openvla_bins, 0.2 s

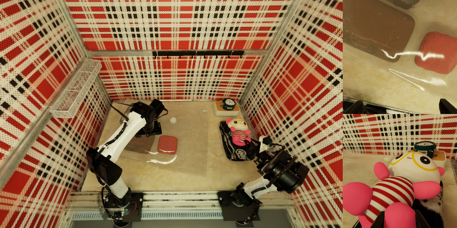R 475 166 852, -37 -65 66, 93 -22 29, 30. L -124 110 764, -11 49 87, 98 -11 19, 86. Camera 892, 0 -63 -77

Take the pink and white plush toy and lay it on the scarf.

128 128 128 128 128 127 0 128 128 128 128 128 128 237
